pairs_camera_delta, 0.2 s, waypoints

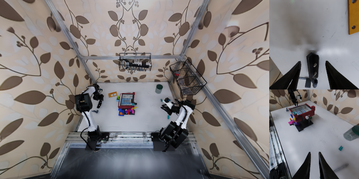R 259 161 745, -64 -3 77, 62 -61 49, 20. L -433 132 1013, -2 62 79, 100 7 -2, 62. Camera 896, -2 -64 -77

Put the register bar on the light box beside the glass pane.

R: position x=+0 y=+0 z=+0 grip=+1 | L: position x=+0 y=+17 z=+14 rotation rx=-1.5 ry=+0.1 rz=-0.6 grip=-1
